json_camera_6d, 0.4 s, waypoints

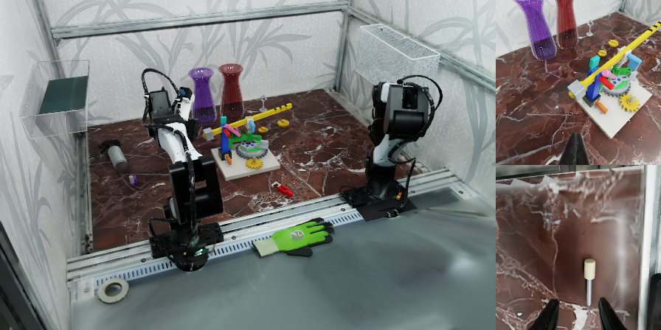R 461 -45 1387, 19 73 66, 25 61 -75, 36. L -170 -114 1229, 29 -12 95, 95 19 -26, 0. Camera 861, 0 -80 -60
{"right": {"position": [0.461, -0.045, 1.387], "rotation": [0.949, -0.310, 0.066, 0.251, 0.609, -0.752], "gripper": 0.036}, "left": {"position": [-0.170, -0.114, 1.229], "rotation": [0.149, -0.973, -0.174, 0.945, 0.192, -0.264], "gripper": 0.000}}

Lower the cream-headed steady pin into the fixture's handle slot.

{"right": {"position": [0.466, -0.030, 1.387], "rotation": [0.944, -0.323, 0.074, 0.256, 0.571, -0.780], "gripper": 0.037}, "left": {"position": [-0.170, -0.114, 1.229], "rotation": [0.149, -0.974, -0.173, 0.945, 0.192, -0.265], "gripper": 0.000}}
